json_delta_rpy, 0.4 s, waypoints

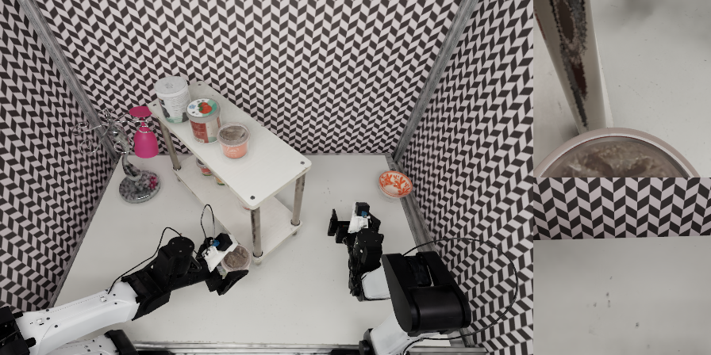R 377 -297 127, 98 -4 -18, -4 -100 0, 90. L 223 36 148, 45 -77 -45, -86 -50 0, 81. Camera -107 -48 883, 64 0 -77, 0 -100 -1

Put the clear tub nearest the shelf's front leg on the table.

{"right": {"position": {"x": 0.0, "y": 0.0, "z": 0.1}}, "left": {"position": {"x": -53.9, "y": -83.0, "z": -29.4}, "rotation": {"roll": -4.3, "pitch": -2.6, "yaw": -5.4}, "grip": 0.44}}
